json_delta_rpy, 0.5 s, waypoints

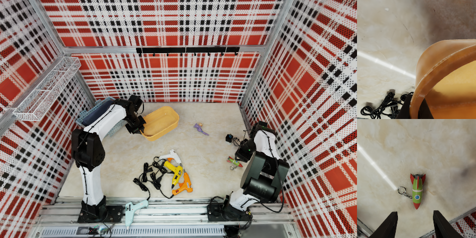R 258 -398 105, 11 16 -98, 80 -60 0, 48. L 397 147 135, 6 -17 -98, 56 -81 18, 5. Camera -126 -69 881, 64 0 -77, -1 -100 0

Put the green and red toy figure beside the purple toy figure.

{"right": {"position": {"x": 9.9, "y": -10.1, "z": -45.0}, "rotation": {"roll": -0.8, "pitch": -2.9, "yaw": -3.5}, "grip": 0.57}, "left": {"position": {"x": -0.1, "y": -0.1, "z": -0.2}, "rotation": {"roll": -0.5, "pitch": -0.2, "yaw": 0.0}, "grip": 0.00}}
